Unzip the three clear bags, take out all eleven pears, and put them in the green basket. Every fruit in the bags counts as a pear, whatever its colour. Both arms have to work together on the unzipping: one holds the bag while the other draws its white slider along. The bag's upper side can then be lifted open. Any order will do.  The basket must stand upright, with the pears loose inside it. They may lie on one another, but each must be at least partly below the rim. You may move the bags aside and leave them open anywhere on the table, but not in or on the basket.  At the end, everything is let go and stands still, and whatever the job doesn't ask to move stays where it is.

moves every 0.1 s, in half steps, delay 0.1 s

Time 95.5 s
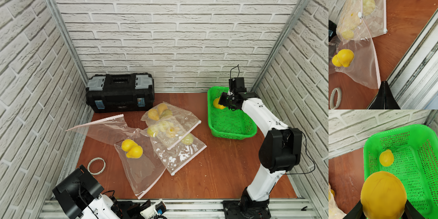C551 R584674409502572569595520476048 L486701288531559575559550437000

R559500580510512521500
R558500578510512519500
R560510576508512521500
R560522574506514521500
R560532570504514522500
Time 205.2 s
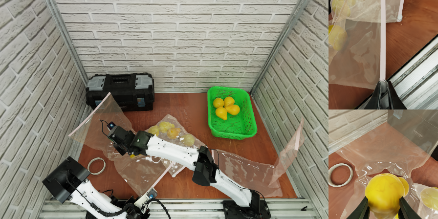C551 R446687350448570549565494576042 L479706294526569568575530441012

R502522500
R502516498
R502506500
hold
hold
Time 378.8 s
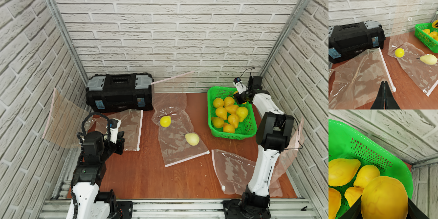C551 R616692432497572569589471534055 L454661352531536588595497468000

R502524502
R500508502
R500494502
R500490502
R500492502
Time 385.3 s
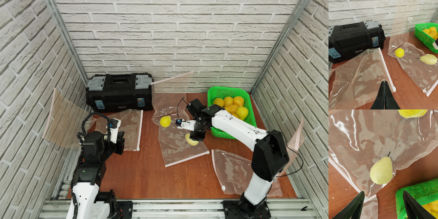C551 R541692363488598518525485596068 L454661352531536588595497468000

R505506491496500496500
R505502493
R504500496
hold
hold
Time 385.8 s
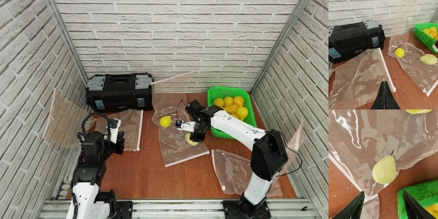C551 R541693362489598516524487596068 L454661352531536588595497468000

hold
hold
R498526504
R495552509
R493574515
R489580525
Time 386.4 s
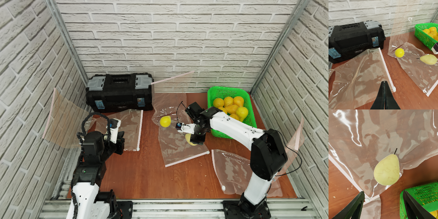C551 R542700361491599513524489596068 L454661352531536588595497468000

R485566532507500505500
R485548534509500507500
R486538536509500507500
R489542527507498505500
R492538519
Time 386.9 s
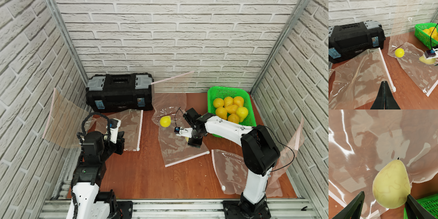C551 R541710364491598517525486596068 L454661352531536588595497468000

R493530509
R496522500496498502495
R494510501498498504495
R492504503501498506494
R492502505501498506500
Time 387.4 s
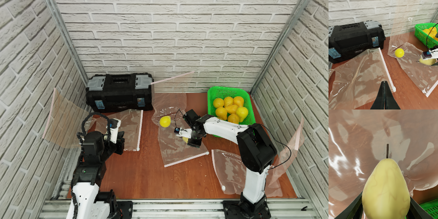C551 R542713365492598516526486596062 L454661352531536588595497468000

R492500505
R494500505
R496500504
hold
hold
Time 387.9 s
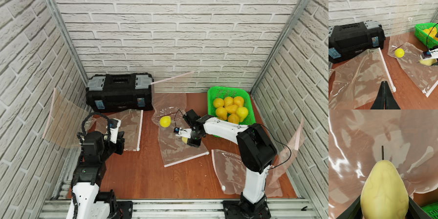C551 R540713365489598516525487596061 L454661352531536588595497468000

hold
R502500500500500498495
R500500500500500498495
R500498500500500498492
R502498502500500500492
R502498502500500500492
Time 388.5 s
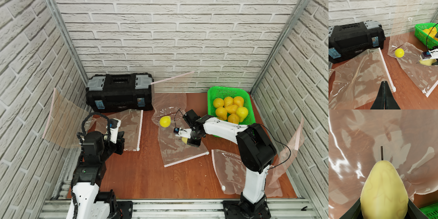C551 R540714365489598516525487596052 L454661352531536588595497468000

R502498502500500500492
R500498500500500500492
R500498500500500500495
R500496500500500500495
R502454496500500500506
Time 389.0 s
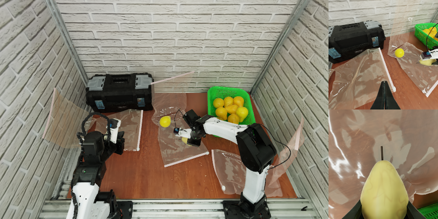C551 R540714365489598516524487596050 L454661352531536588595497468000

R501410494
R501370492
R505342487
R508380483
R514432478
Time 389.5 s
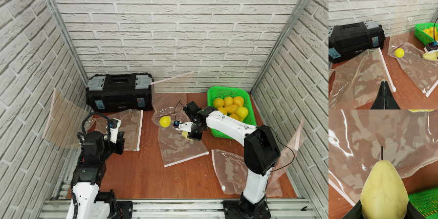C551 R539694367488597519525485596050 L454661352531536588595497468000

R516482476495500494500
R510496481496500496500
R505494489
R503494492
R503492494
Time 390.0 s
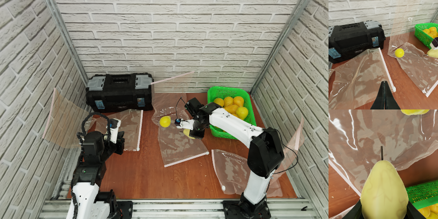C551 R541693365490598516524487596050 L454661352531536588595497468000

R501492494
R502492496
R500494498
hold
hold
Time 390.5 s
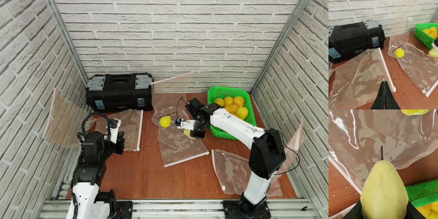C551 R541691364489598516524487596050 L454661352531536588595497468000

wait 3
R516464520502508502500
R534428539506514503500
R557406562511520507500
R575406581513524509500
R582438572513528509500
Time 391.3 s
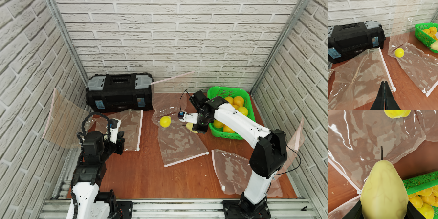C551 R547680372488597523534482592050 L454661352531536588595497468000

R573464563513530511500
R565486560513530511500
R557486568518532514500
R556488575520532516500
R558490578522534518500
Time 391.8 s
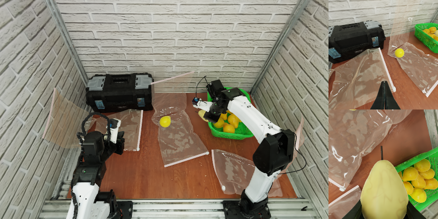C551 R561676383489594533552478582050 L454661352531536588595497468000

R559494582522534518500
R557498583522532516500
R557502585522532516500
R557506587520532516500
R558510591520532516500
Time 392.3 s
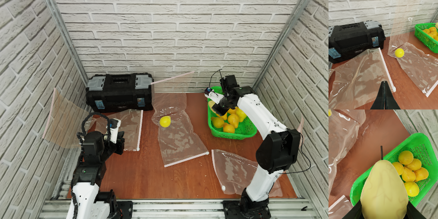C551 R573674394491589545569473567050 L454661352531536588595497468000

R560506592522532516500
R559498598526534517500
R559492600528536517500
R553508601526530515500
R549526601524524514500
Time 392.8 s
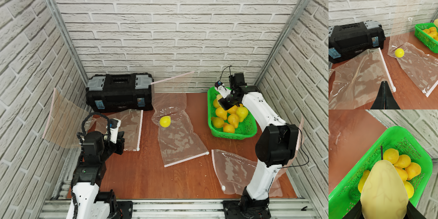C551 R586677408495583555585474547050 L454661352531536588595497468000

R544536594519520510500
R529548585517512508500
R516546575515508507500
R507536564515504505500
R505536550513502505500
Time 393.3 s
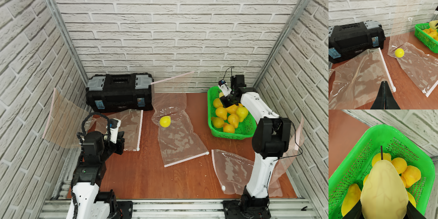C551 R590687418497581558589475539050 L454661352531536588595497468000

R504534540512502503500
R505532532510502503500
R507540525506502503500
R507538525504502504500
R506538523
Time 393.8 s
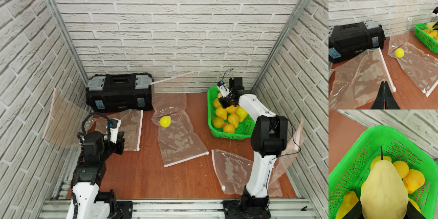C551 R590690421497579561589474538050 L454661352531536588595497468000

R506540521
R506540519
R506540519
R506536519
R506530517
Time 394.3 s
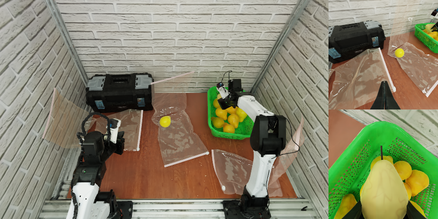C551 R590694421497579561589474538050 L454661352531536588595497468000

R506524517
R506522517
R506522517
R506522517
R505520514
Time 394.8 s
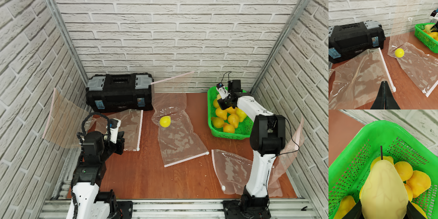C551 R590696422497579561589474537050 L454661352531536588595497468000

R505512510
R503500506
R500494504
R500496502
hold
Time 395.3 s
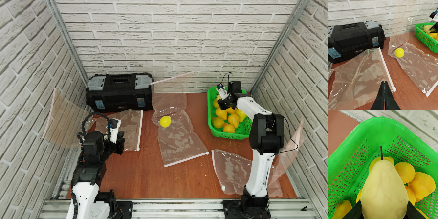C551 R591697423496578562590475537050 L454661352531536588595497468000

hold
R500498500500500500518
R500498500500500500518
R500498500500500500512
hold
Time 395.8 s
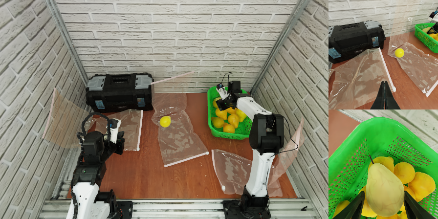C551 R591697423496578562590475537067 L454661352531536588595497468000

hold
hold
R500454480
R498408460
R494384444
R492364439
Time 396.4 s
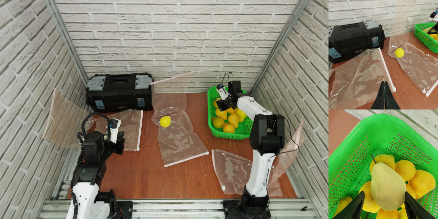C551 R591693419496580560590476537068 L454661352531536588595497468000

R468382439506504503515
R447418439503510508515
R433450441499512510508
R421480440497516512500
R424492444497520514500
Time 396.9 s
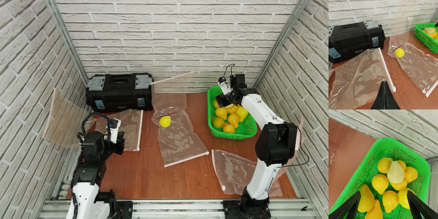C551 R583676412494576564592479534082 L454661352531536588595497468000

R426492447499524514500
R425486454502526516500
R427482455504528516500
R429482455506528516500
R431484455505528514500
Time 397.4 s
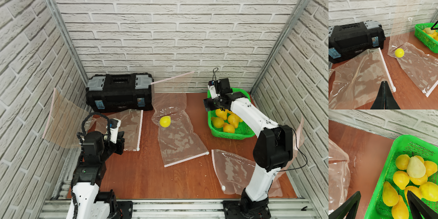C551 R563677404492576564597490524082 L454661352531536588595497468000

R431484455505530514500
R433480459506530516500
R435482458506530516500
R435482458506530516500
R436484460505530514500
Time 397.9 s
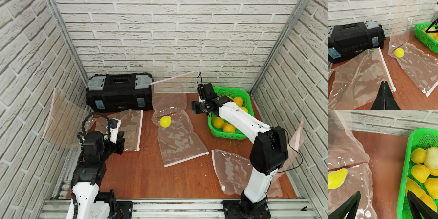C551 R545677397492575566599501512082 L454661352531536588595497468000

R434484461505530514500
R432486465506530516500
R433492471506532516500
R433508473504534516500
R433516473504534516500
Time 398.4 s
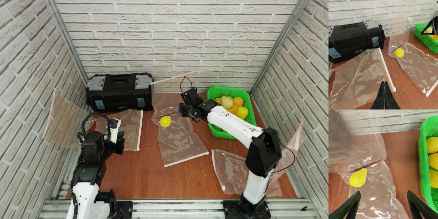C551 R528675391491572569599514499082 L454661352531536588595497468000

R435516475504534516500
R437520478503530512500
R438526482505526508500
R440532484504522504500
R449546489504520502500
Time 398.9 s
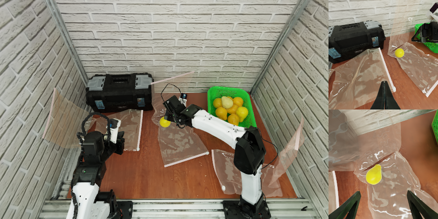C551 R511681386493571570596524486082 L454661352531536588595497468000

R459548496504518502500
R472544501506516501500
R475534507508514501500
R481514508510510501500
R481508508510508501500
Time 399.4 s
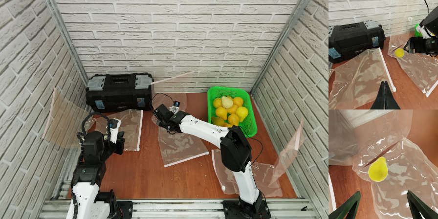C551 R504692385496573569594526479082 L454661352531536588595497468000

R485506508510508501500
R485506508510508499500
R486510505508506497500
R486508503508506497500
R488506503508504497500
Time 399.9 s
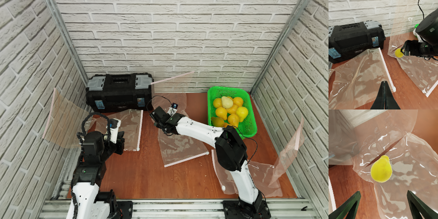C551 R501695386496572570593529476082 L454661352531536588595497468000

R490504503508504497500
R490504503508504495500
R494502503508504495500
R496498502508504495500
R500494502508502495500
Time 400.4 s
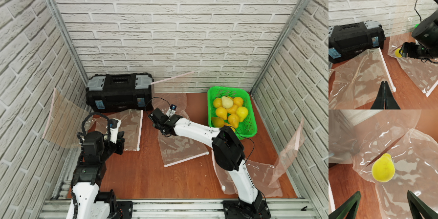C551 R499697386495571570592530476082 L454661352531536588595497468000

R502494502507502493500
R502494502505502493500
R504496502505502491500
R502496500503502494500
R504500500503502494500
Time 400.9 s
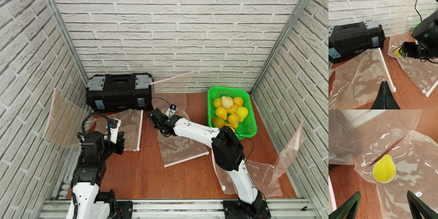C551 R499696387496569572592530476082 L454661352531536588595497468000

R506502497
R506502497
R504504498
R502504498
hold
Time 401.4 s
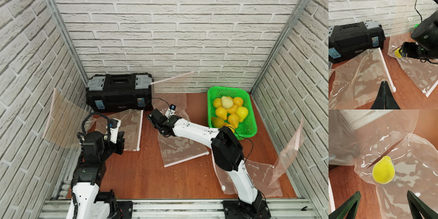C551 R500696387499569573593528475082 L454661352531536588595497468000

hold
hold
hold
R504510518490486503500
R507520533482472504500
R507534548479464506500
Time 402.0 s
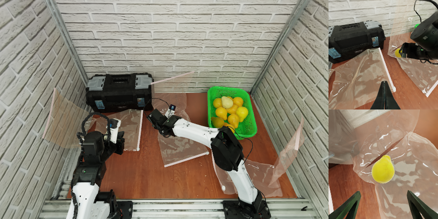C551 R499698387496571570594527478082 L454661352531536588595497468000

R506544560479464506500
R490558555485470508500
R473562547491476507500
R467556534497482506500
R469544529499488508500
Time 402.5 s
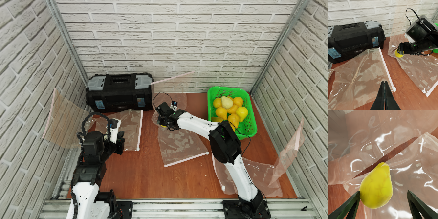C551 R502709397488578562596525486082 L454661352531536588595497468000

R482522522501492508500
R486504518503494508500
R489492513503494508495
R491492511503496508495
R491492511501496508492
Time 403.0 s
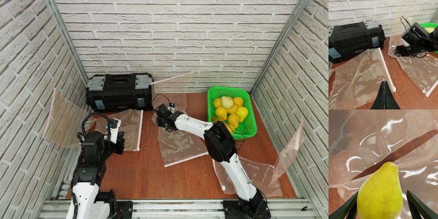C551 R500713398487578561596525488078 L454661352531536588595497468000

R491492511501496506492
R493494509501496506492
R497496506502498504492
R498502502500498502492
R502504498500500500494
